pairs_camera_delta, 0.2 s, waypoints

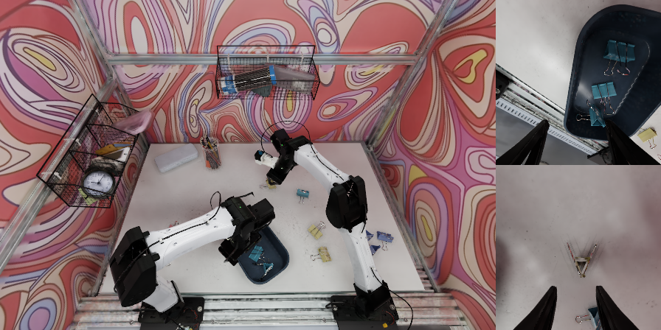R 109 53 983, -24 49 84, 51 -68 53, 47. L -23 276 759, 0 64 77, 71 -54 45, 69. Camera 884, 0 -64 -77

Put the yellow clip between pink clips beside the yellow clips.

R: position x=-10 y=-5 z=+17 rotation rx=+1.7 ry=-1.4 rz=+1.3 grip=-1 | L: position x=+0 y=+0 z=+0 rotation rx=+0.0 ry=+0.5 rz=+0.5
